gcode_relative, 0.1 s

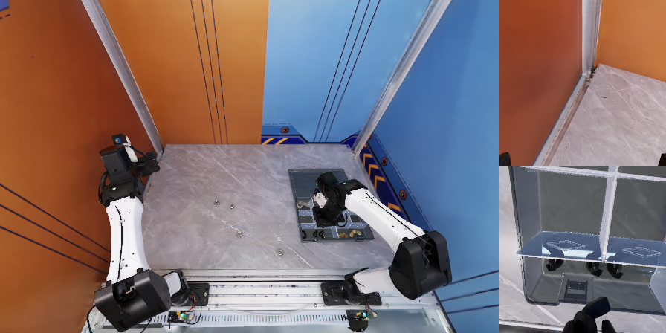R 224 -224 111, 2 6 -100, 8 -99 -6, 21. L 359 455 338, 84 34 -43, 38 -93 -1, 95. Camera -123 56 875, 65 0 -76, 0 -100 0

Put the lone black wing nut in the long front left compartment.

T1 G91 G1 X0.4 Y-6.6 Z-3.9 A-0.3 B0.2 C-0.3 S0.0
